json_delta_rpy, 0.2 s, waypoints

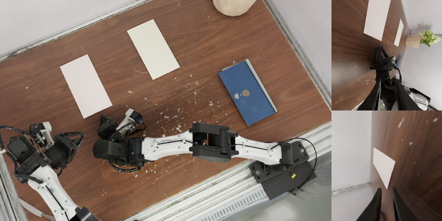R 383 172 41, 89 4 -45, -44 -20 -88, 23. L 321 262 166, 34 -75 -57, 24 -52 82, 32. Camera -50 149 1398, 26 -13 -96, -43 -90 0

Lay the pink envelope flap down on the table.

{"right": {"position": {"x": -11.2, "y": -1.2, "z": 33.4}, "rotation": {"roll": -0.1, "pitch": -1.5, "yaw": -0.5}, "grip": 0.26}, "left": {"position": {"x": 0.0, "y": -0.1, "z": 0.1}, "rotation": {"roll": 0.0, "pitch": -0.1, "yaw": -0.1}, "grip": 0.36}}
